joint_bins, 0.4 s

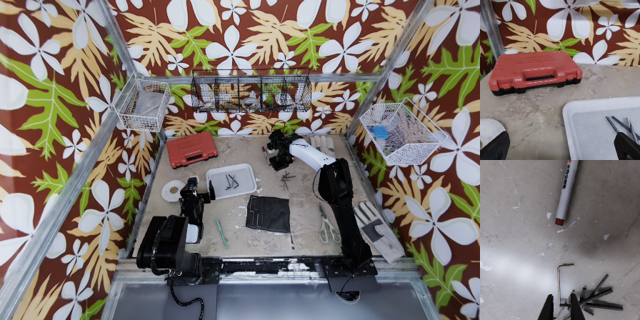R joints 25 137 122 -65 0 2, 457 -93 57, 15 5 -99, 38 -93 1, 13. L joints -5 85 8 67 -6 -3, 345 290 125, 98 1 -18, 2 -100 3, 94. Camera -118 114 892, 61 -1 -79, -5 -100 -2

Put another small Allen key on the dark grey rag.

128 128 128 128 127 128 35 128 128 128 128 128 128 255
